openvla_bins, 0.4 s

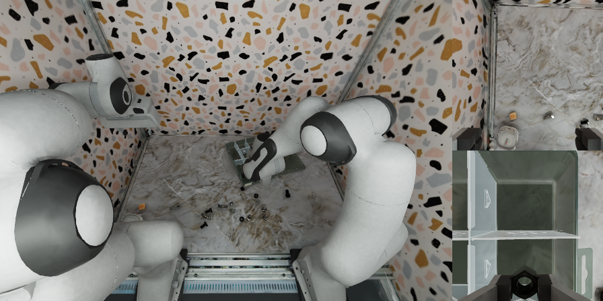R 159 124 1004, -2 64 77, 34 73 -60, 20. L -345 -71 723, -1 65 76, 100 -2 3, 78. Camera 894, 1 -65 -76

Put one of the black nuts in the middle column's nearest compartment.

128 128 128 128 129 129 106 128 128 128 128 128 128 255
